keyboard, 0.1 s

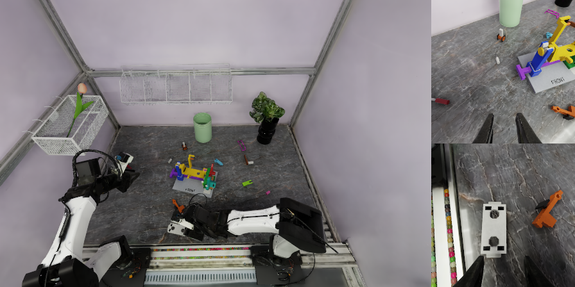R -116 818 223, -62 76 19, 21 -7 97, 48. L -346 692 399, 41 61 68, 85 1 -52, 23. Camera 878, 0 77 63, 100 0 0

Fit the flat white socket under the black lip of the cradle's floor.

R> a1 f2 s1
